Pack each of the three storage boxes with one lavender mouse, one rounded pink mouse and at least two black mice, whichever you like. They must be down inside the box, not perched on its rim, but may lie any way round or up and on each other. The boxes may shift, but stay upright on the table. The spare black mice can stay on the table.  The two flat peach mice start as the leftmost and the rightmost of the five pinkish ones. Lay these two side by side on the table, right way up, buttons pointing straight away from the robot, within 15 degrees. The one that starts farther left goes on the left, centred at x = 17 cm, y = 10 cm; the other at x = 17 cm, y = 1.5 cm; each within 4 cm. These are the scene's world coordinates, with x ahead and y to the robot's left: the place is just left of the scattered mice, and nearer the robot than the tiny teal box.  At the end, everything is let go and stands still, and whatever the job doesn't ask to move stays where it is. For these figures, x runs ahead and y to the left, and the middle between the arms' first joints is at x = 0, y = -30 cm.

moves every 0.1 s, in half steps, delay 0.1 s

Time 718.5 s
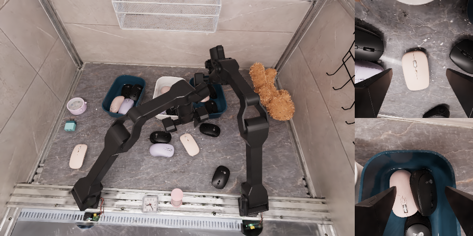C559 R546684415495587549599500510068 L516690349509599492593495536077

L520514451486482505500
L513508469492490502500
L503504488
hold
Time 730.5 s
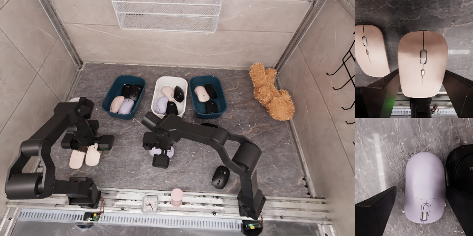C559 R487702330480598502511500599068 L420692324500599483600499497051

R500500492
R500500490
R500500490
R500500490
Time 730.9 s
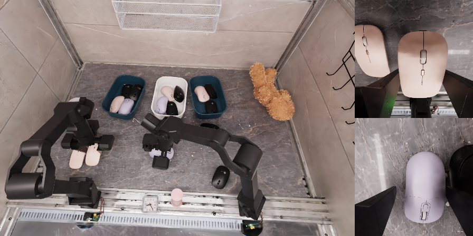C559 R487702329480598502511500599068 L420692324500599483600499497051

R500500490
R498500494
hold
hold
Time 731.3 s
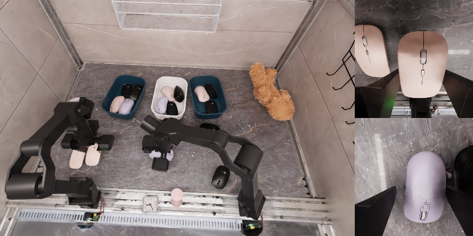C559 R487702327480598502511500599068 L420692324500599483600499497051

R500494506
R502488510
R500490510
hold
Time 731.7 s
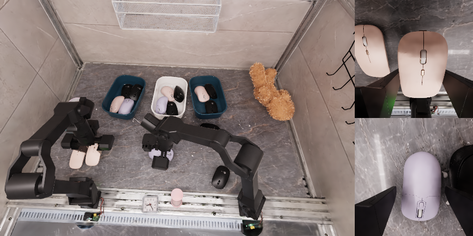C559 R487700329480598502512500599068 L420692324500599483600499497051

hold
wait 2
R498502496500506500508 L500510500
R498502496500514500508 L500520500
R500508496500512500505 L500524500
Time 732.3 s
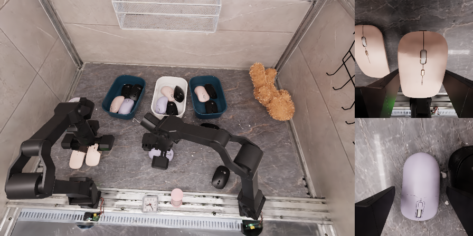C559 R487700328480598502513500599074 L420694324500599483600499497051

R500512500 L500524500
R500514502 L500524498
R500514500 L500524500
R500514500 L500524500
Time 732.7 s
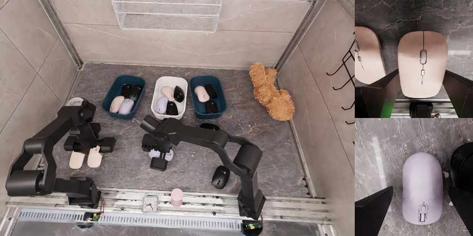C559 R487702328480598504518500598077 L420698324500599483600499497051

R500514500 L500526500
R500510500498498500463 L500522500
R502508498498498500463 L500518500
R502498500500500500477 L500512500500502498518
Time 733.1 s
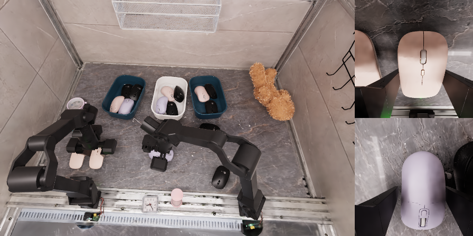C559 R487704328480598503517500599058 L420703324500599483600499497051

R502490500500502498486 L500508500500502500518
R500482500500500498487 L500498500500500500513
R500476500500500500487 L500488500
R500476500 L500480502
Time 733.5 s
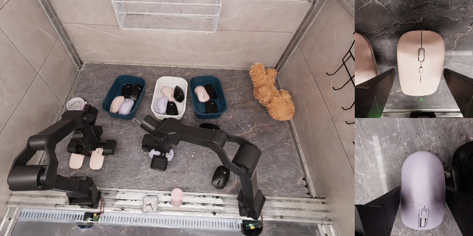C559 R487703328481598503517501598054 L420704324500599483600499496069

R500476500 L500476500
R500474500 L500474500
R500474500 L500474498
R500474500 L502474500
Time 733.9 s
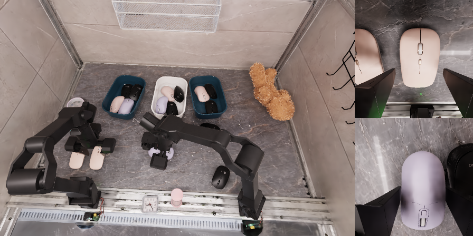C559 R487698328481598503517501598054 L420699324500599483600499496068

R500476500 L502474500
R500474500 L500474500
R500476500 L500474500
R500476500 L500474500500500500517
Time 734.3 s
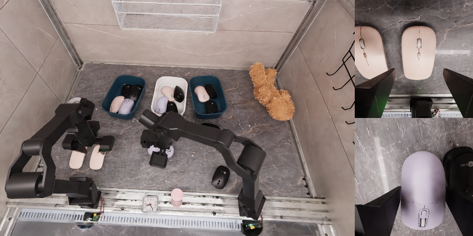C559 R487693328481598503517501598054 L420694324500599483600499496068

R500476500 L500476500500500500517
R500474500 L500476498500500500508
R500474500 L500476498
R500484500 L500484500
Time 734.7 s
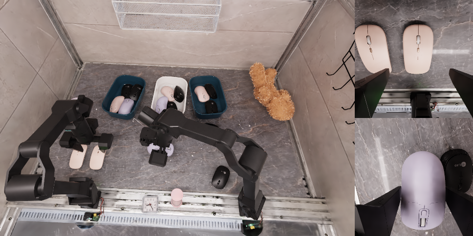C559 R487689328481598503517501598054 L420689324500599483600499496086

R498494502 L500494500
hold
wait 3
R505498516500508500490
R519494563500530500490
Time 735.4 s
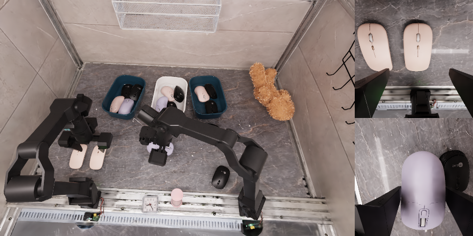C559 R487687329480598503518500598054 L420687324500599483600499496086

R546490624498560498490
R580488672498586498490
R617488693498602498490
R649490693498608498490
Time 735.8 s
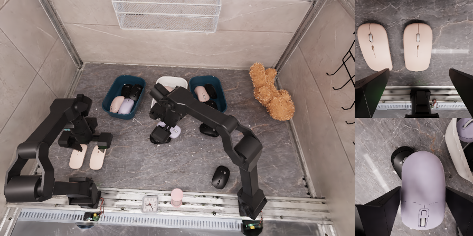C559 R498685354484598510559501581054 L420687324500599483600499496086

R672494674498604498490
R673498638498594500490
R649500599498576500490
R595500556500546500490
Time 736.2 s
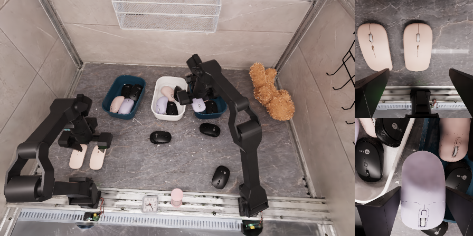C559 R530684387495599516597500524054 L420687324500599483600499496086

R539502520500518500490
R504502502
hold
hold
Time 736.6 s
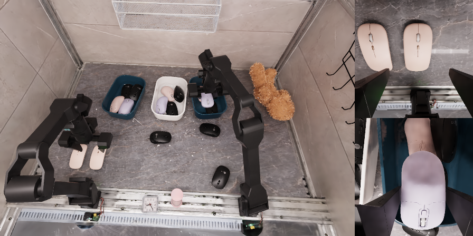C559 R538685391498599517599500511054 L420687324500599483600499496086

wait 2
R502508500
R500518500
R500522500
R500520500
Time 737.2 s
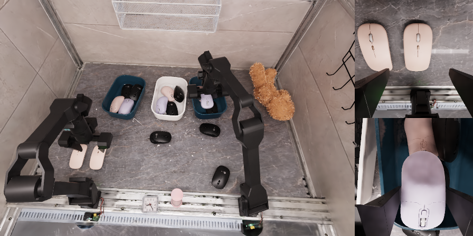C559 R538687391498599516599500511054 L420687324500599483600499496086

R500520502
R498522502
R500518502
R500516500
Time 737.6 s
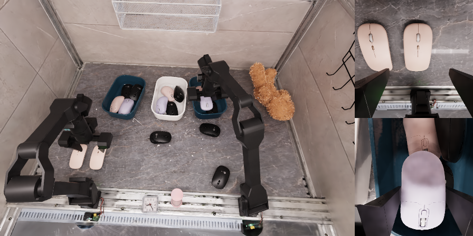C559 R538691391498599517599500511054 L420687324500599483600499496086

R500512500500500500515
R500506500500500500515
R500494500500500500513
R500484500
